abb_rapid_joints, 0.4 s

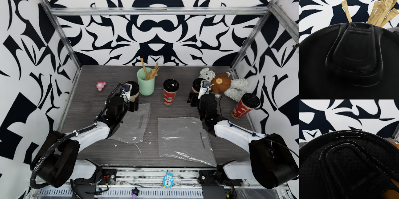R joints 20 80 35 26 23 8, 404 -223 165, 95 -6 -31, -6 -100 0, 77. L joints -26 81 33 30 -8 -2, 383 143 158, 90 -28 -32, -30 -95 0, 78. Camera -87 41 854, 54 0 -84, 1 -100 0
T_ROB_R: MoveAbsJ [20.3,80.5,34.6,26.4,22.6,8.0], vmax, fine, tool0;
T_ROB_R: g_MoveTo 76.7;
T_ROB_L: MoveAbsJ [-26.1,80.7,33.5,30.0,-8.4,-2.2], vmax, fine, tool0;
T_ROB_L: g_MoveTo 77.5;

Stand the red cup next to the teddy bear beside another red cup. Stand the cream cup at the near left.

T_ROB_R: MoveAbsJ [19.5,73.3,27.5,22.5,32.5,12.3], vmax, fine, tool0;
T_ROB_R: g_MoveTo 76.2;
T_ROB_L: MoveAbsJ [-26.1,69.7,27.0,23.1,-23.5,-8.0], vmax, fine, tool0;
T_ROB_L: g_MoveTo 75.7;
